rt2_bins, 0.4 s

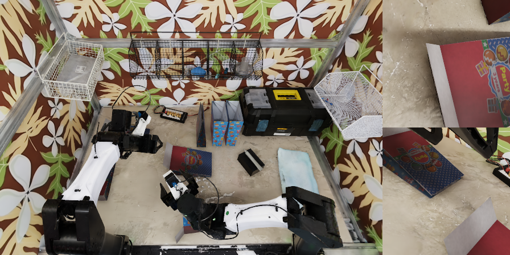R 222 130 170, 83 50 -24, 55 -82 19, 80. L 364 213 187, 46 -44 -77, -31 -89 32, 80. Camera -107 68 878, 62 -1 -78, -1 -100 0

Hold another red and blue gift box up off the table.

0 123 146 128 130 117 131 41 124 130 128 126 135 144 42
